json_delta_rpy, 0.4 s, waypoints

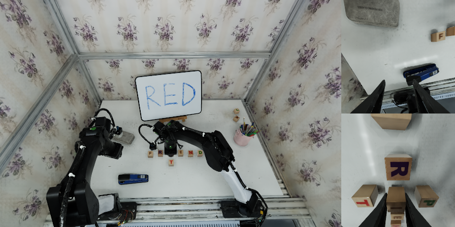R 290 36 29, 0 -1 -100, 100 0 0, 30. L 231 316 141, 16 -4 -99, -26 -97 -1, 53. Camera -133 50 875, 65 -2 -76, -2 -100 1

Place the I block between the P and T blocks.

{"right": {"position": {"x": -1.6, "y": -1.2, "z": -2.3}, "rotation": {"roll": -0.2, "pitch": 0.4, "yaw": 0.0}, "grip": 0.20}, "left": {"position": {"x": 0.1, "y": 0.0, "z": 0.2}}}
